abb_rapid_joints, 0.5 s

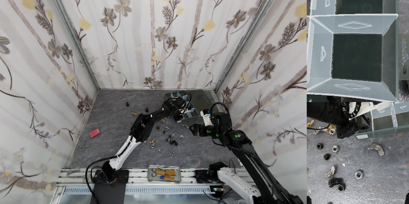R joints 15 48 49 -50 -8 12, 230 -213 204, 58 32 -75, 20 -95 -25, 96. L joints -45 148 132 -43 11 24, 412 -156 39, 22 -46 -86, -95 -30 -9, 12. Camera -130 69 884, 63 -1 -77, 0 -100 2
T_ROB_R: MoveAbsJ [15.1,47.8,49.4,-50.1,-8.4,11.8], vmax, fine, tool0;
T_ROB_R: g_MoveTo 95.5;
T_ROB_L: MoveAbsJ [-45.3,148.4,131.8,-43.2,10.6,24.1], vmax, fine, tool0;
T_ROB_L: g_MoveTo 11.9;

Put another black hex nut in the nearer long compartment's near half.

T_ROB_L: MoveAbsJ [-45.4,148.2,132.1,-43.2,10.5,24.6], vmax, fine, tool0;
T_ROB_L: g_MoveTo 26.9;
